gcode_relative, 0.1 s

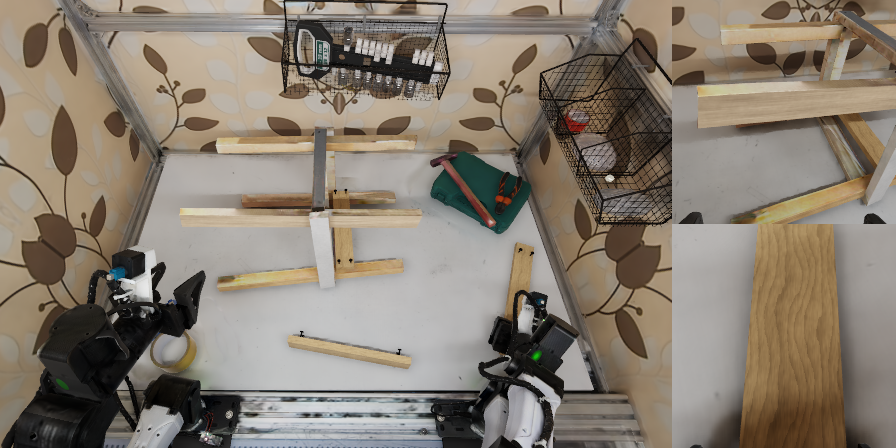R 190 -404 17, 66 -22 -72, -33 -95 0, 64. L 169 260 315, 93 -25 -28, -24 -97 7, 67. Camera -98 -1 873, 55 1 -83, 2 -100 0

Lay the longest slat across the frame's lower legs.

T1 G91 G1 X-0.1 Y0.1 Z-0.3 A0.0 B0.0 C0.0 S65.0
T2 G91 G1 X0.0 Y0.0 Z0.0 A0.0 B0.0 C0.0 S68.2
